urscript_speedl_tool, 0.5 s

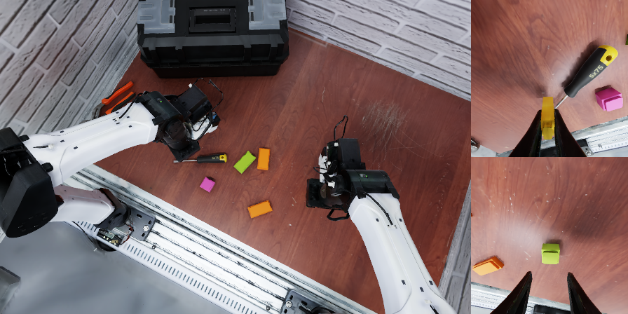R 218 689 48, 0 100 -1, 100 0 -10, 49. L -146 698 187, -1 100 0, 56 1 -83, 15. Camera 754, -1 97 22, 100 1 0

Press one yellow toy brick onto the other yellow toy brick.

speedl(in_tool([0.000, 0.000, 0.000, 0.00, 0.00, 0.00]), a=5) # right
rq_move(112) # right
speedl(in_tool([0.016, 0.025, -0.033, -0.01, -0.02, -0.13]), a=5) # left
rq_move(255) # left
